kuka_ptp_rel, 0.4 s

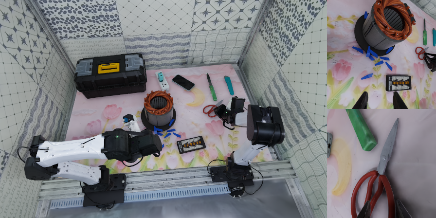R joints -13 92 28 18 -20 35, 353 -321 22, 69 20 -70, -39 -70 -59, 29. L joints -86 65 62 -64 -43 -96, 137 79 232, 67 -24 -70, 17 -87 46, 31. Camera -192 20 930, 54 -2 -84, -7 -100 -2

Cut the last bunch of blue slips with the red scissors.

R: PTP_REL {A1 -2.02, A2 -17.21, A3 6.17, A4 -24.39, A5 -0.88, A6 -2.27}
R: GRIP(29.4)
L: GRIP(30.7)
